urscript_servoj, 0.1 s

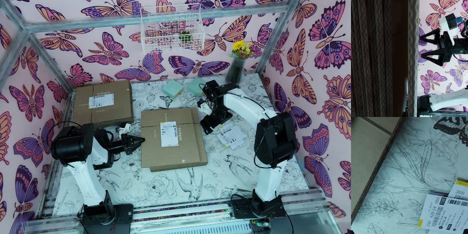R joints 22 113 92 -70 -1 -14, 340 -163 100, -3 3 -100, 59 -81 -4, 94. L joints 7 120 25 70 82 -66, 300 171 71, 25 -97 -6, 3 -5 100, 6. Camera -82 12 876, 53 0 -85, -4 -100 -3
servoj([0.3817, 1.9708, 1.6079, -1.2230, -0.0248, -0.2420]) # right
rq_move(3) # right
servoj([0.1252, 2.0943, 0.4444, 1.2146, 1.4346, -1.1507]) # left
rq_move(238) # left

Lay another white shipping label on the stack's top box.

servoj([0.3245, 1.9243, 1.5713, -1.2387, -0.0111, -0.5701]) # right
rq_move(1) # right
servoj([0.1285, 1.9882, 0.4307, 1.1731, 1.4407, -1.1985]) # left
rq_move(255) # left
